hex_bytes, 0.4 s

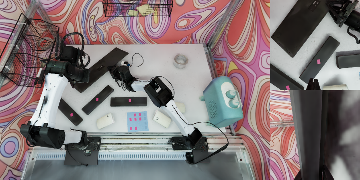R -188 901 638, -73 22 64, 16 97 -15, 23. L -269 695 438, 5 91 41, 100 -1 -9, 0. Camera 945, -1 89 46, 100 1 0

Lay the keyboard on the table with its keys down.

8017E08048097F98023DF6579988BC80D7507BFBD7
